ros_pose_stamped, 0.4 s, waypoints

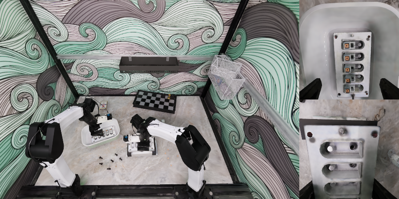R 250 -23 69, 6 18 -98, 100 6 7, 80. L 345 249 86, 9 -24 -97, -93 -36 0, 91. Camera -123 -65 854, 69 -1 -72, 0 -100 1
right_pose: {position: {x: 0.2501, y: -0.0227, z: 0.0694}, orientation: {x: -0.681, y: -0.725, z: -0.089, w: 0.041}}
right_gripper: {position: 0.0803}
left_pose: {position: {x: 0.3454, y: 0.2491, z: 0.0859}, orientation: {x: 0.817, y: -0.562, z: 0.107, w: 0.071}}
left_gripper: {position: 0.0908}

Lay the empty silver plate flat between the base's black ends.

right_pose: {position: {x: 0.2502, y: -0.0219, z: 0.0663}, orientation: {x: -0.680, y: -0.723, z: -0.106, w: 0.059}}
right_gripper: {position: 0.0601}
left_pose: {position: {x: 0.3455, y: 0.2491, z: 0.0861}, orientation: {x: 0.817, y: -0.562, z: 0.106, w: 0.071}}
